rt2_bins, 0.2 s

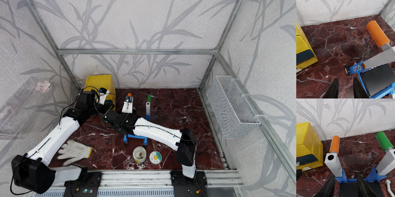R 315 34 281, 90 -9 -43, -14 -99 -9, 38. L 359 158 252, 64 -47 -61, -42 -88 23, 24. Camera -119 -61 903, 63 -1 -77, -1 -100 1

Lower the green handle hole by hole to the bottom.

0 120 109 120 155 129 122 166 122 116 142 134 127 119 201
